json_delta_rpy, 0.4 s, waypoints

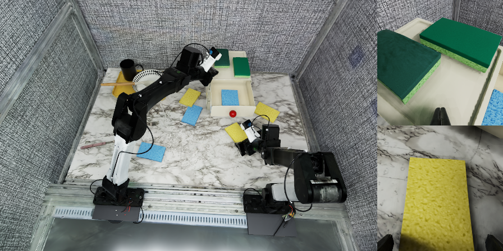R 288 -234 28, 62 35 -70, 55 -83 7, 91. L 508 -78 238, 53 -74 -42, -82 -58 -2, 0. Camera -200 6 900, 54 3 -84, 5 -100 0

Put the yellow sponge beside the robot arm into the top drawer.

{"right": {"position": {"x": 4.0, "y": 2.7, "z": -11.0}, "rotation": {"roll": -0.2, "pitch": -0.4, "yaw": -0.5}, "grip": 1.00}, "left": {"position": {"x": -1.7, "y": 2.0, "z": -13.6}, "rotation": {"roll": 1.4, "pitch": 2.0, "yaw": 0.5}}}
